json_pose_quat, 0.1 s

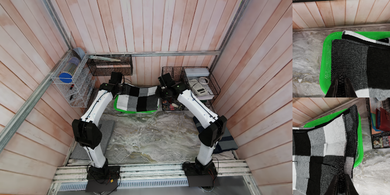R 410 -65 266, 55 28 -79, -12 -91 -41, 9. L 481 200 255, 67 -1 -74, -4 -100 -3, 9. Camera -128 28 887, 64 -1 -77, -3 -100 -1
{"right": {"position": [0.410, -0.065, 0.266], "rotation": [0.182, -0.938, 0.118, -0.268], "gripper": 0.009}, "left": {"position": [0.481, 0.200, 0.255], "rotation": [0.004, -0.932, 0.025, -0.362], "gripper": 0.009}}

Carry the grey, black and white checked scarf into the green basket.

{"right": {"position": [0.450, -0.052, 0.243], "rotation": [0.209, -0.940, 0.098, -0.253], "gripper": 0.000}, "left": {"position": [0.522, 0.201, 0.244], "rotation": [-0.015, -0.931, 0.041, -0.362], "gripper": 0.000}}
